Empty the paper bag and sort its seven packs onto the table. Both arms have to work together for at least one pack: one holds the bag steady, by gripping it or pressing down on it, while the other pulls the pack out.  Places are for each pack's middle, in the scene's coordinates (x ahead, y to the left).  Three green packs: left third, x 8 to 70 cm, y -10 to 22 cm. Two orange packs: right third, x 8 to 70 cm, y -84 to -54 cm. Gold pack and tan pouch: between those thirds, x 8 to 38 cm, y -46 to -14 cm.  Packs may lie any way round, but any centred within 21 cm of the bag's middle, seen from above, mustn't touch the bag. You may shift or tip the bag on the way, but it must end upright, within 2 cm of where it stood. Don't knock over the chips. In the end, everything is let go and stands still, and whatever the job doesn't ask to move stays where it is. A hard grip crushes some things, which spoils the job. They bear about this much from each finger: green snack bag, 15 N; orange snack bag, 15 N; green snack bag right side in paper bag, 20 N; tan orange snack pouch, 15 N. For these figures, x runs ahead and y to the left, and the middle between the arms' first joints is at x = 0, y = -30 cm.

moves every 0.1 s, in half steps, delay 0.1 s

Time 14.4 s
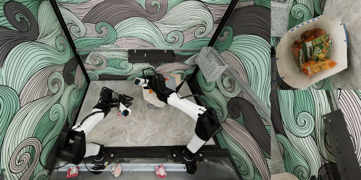C549 R514635402452518586527410534004 L495660364590527534479595478045

R515510504495506494496
R514510502496506495496
R512508503496506495496
R512506503498506497496
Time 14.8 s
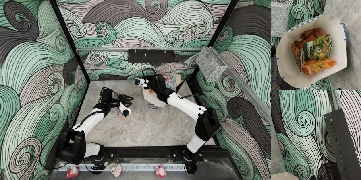C549 R514636402452519586526410534004 L495660364590527534479595478045

R511504502496504498496
R510502503
R508502501
R508500501
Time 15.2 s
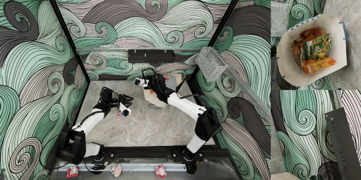C549 R514636402453520586524409535004 L495660364590527534479595478045

R507500500
R506500501
R506500501
R504500499
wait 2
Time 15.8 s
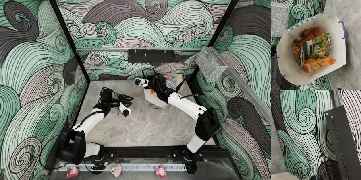C549 R515636403454521586524409535004 L495660364590527534479595478045

hold
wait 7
L511512492502494496500
L519522486505490494500
L521532482505486494500
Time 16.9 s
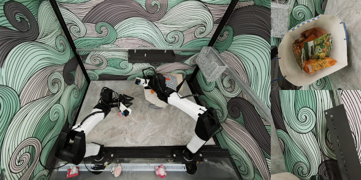C549 R515636403454521586525410535004 L497660363591526533480596478045

L507524492506484495500
L502510503509480496500
L501504504512480496500
L502512499509482496500
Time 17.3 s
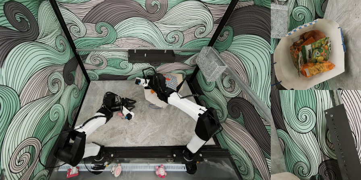C549 R515636403454521586525410535004 L500664361591524535483596479045

L500512500508482497500
L497512502508482497500
L498510501508484497500
L497512500508484497500
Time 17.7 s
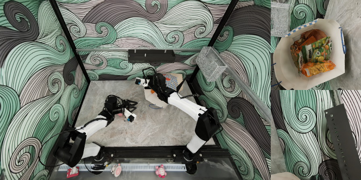C549 R515636403454521586525410535004 L503666359590522539485597480045

L494508502508486497500
L491504504506486498500
L489502508506488498500
L489502505504490499500
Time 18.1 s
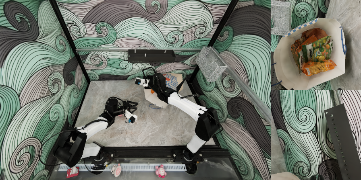C549 R516636403454521586525410535004 L504667359589520542487597482045

L488506504503490500500
L490508503501492502500
L491506501501492502500
L494500502
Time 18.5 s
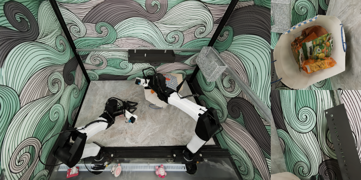C549 R516636403454521586525410535004 L503668359588520544487597482045

L496498501
hold
hold
hold
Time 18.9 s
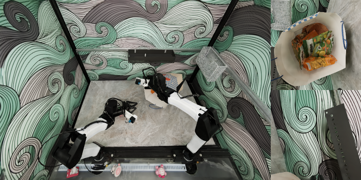C549 R516636403454521586525410535004 L502667359587519546487598482045

L518500524503500498500
L535500548508498494500
L551500569511496492500
L543484563513494491500
L542464568518494487500
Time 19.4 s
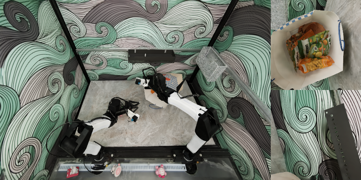C549 R516636403454521586525410535004 L507673364586520546487597481045

L547456575521492485500
L555466586519492486500
L542476568515494489500
L541476567516494488500
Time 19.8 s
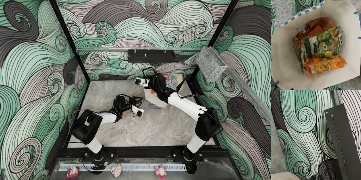C549 R516636403454521586525410535004 L514671375586513550492599487045

L543474570518494487500
L555478582518494487500
L542482564513494491500
L542480564515494489500
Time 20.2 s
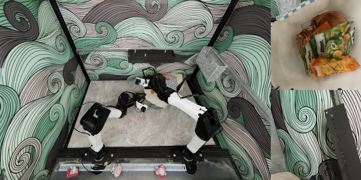C549 R516636403455521586525410535004 L521670385585507552497600493045

L545480569515492489500
L556484580516492488500
L543492563511494492500
L540492562511494492500
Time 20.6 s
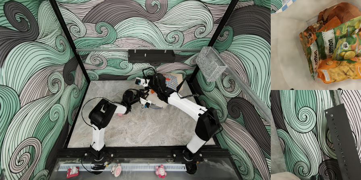C549 R516636403455521586525410535004 L528669394584500555501600499045

L540490562511494492500
L547488565513494491500
L541494557511494492500
L527498537506496495500
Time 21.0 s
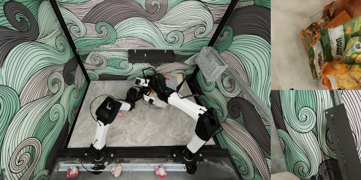C549 R516636403455521586525410535004 L534668403582494556504600505045

L522496531505496496500
L522496526
L526496528
L526506526
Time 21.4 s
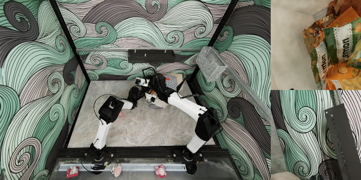C549 R516636403455521586525410535004 L538666407581490557507599508045

L524512522
L521516522
L521518522
L520518525
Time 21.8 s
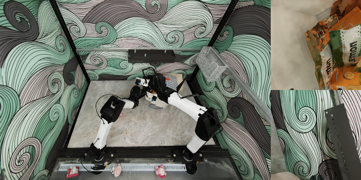C549 R516636403455521586525410535004 L540665409581488557508599509045

L517520520
L512520516
L509520513
L508518511
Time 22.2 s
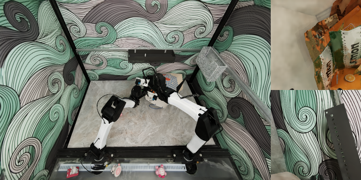C549 R516636403455521586525410535004 L542665410581489557508599509045

L508518511
L507516510
L505512506
L502504503
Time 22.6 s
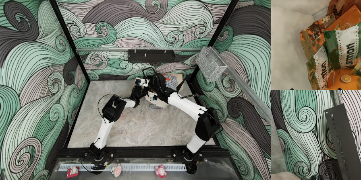C549 R516636403455521586525410535004 L542667411581491558506600507045

hold
L500494500
L500496500
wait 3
L516494508
L528490514
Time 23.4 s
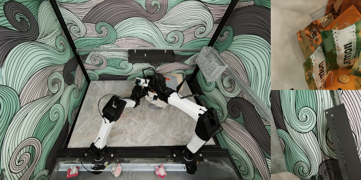C549 R516636403455521586525410536004 L543668412581491558506600507045

L534492520
L530502518
L522512516
L516518515495500504500
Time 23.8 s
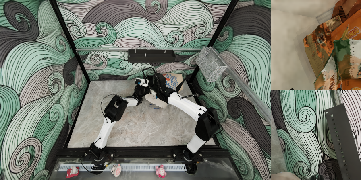C549 R516636403455521586525410536004 L548664414581488557508599509045

L513516515495500504500
L515512514
L515508511
L515508511
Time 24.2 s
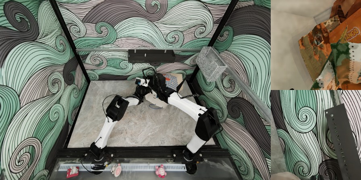C549 R516636403455521586525410536004 L551665417581489557507599509045

L510510507
L505512506
L501512504
L500510503497498502478
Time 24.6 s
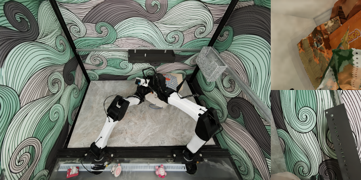C549 R516636403455521586525410536004 L552665417582490557507599508045

L500508503498498501478
L498508501498498501488
L500506500
L500506500
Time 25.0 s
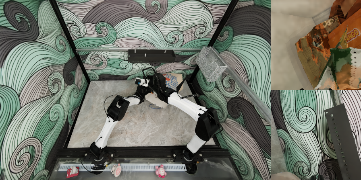C549 R516636403455521586525410536004 L552665418581490558506599508024

L500506500
L500506500
L500506500
L500506500
L500504500
L500506500
L500504500
L500504500
L500504500
L500504500
L500504500
L500504500
L500504500
L500504500
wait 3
L500502500500500500504
hold
hold
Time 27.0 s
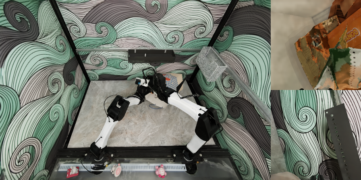C549 R516636403455521586525410536004 L552666418581491558506600508025

hold
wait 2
L500500500500500500493
L500500500500500500493
L500500500500500500495
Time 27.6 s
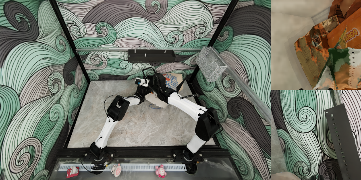C549 R516636403455521586525410536004 L552666418581490558506599508023

hold
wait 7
L500502500498500501505
L500502500498500501505
hold
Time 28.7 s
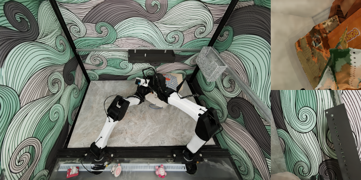C549 R516636403455521586525410536004 L552666418581491558506600508023

hold
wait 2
L500500500500500500492
L500498500500500500492
L500500500500500500495
